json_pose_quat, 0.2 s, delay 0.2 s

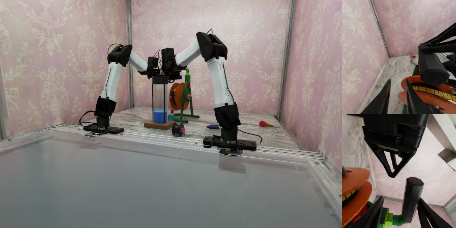R 401 33 302, 99 -8 -9, 10 10 99, 64. L 461 68 281, 13 -99 -7, -97 -11 -21, 29. Camera -796 -343 273, 92 33 -19, 34 -94 0
{"right": {"position": [0.401, 0.033, 0.302], "rotation": [0.521, 0.515, 0.528, 0.430], "gripper": 0.064}, "left": {"position": [0.461, 0.068, 0.281], "rotation": [0.393, 0.495, -0.537, 0.559], "gripper": 0.029}}

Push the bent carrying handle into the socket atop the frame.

{"right": {"position": [0.373, 0.027, 0.336], "rotation": [0.526, 0.531, 0.495, 0.442]}}
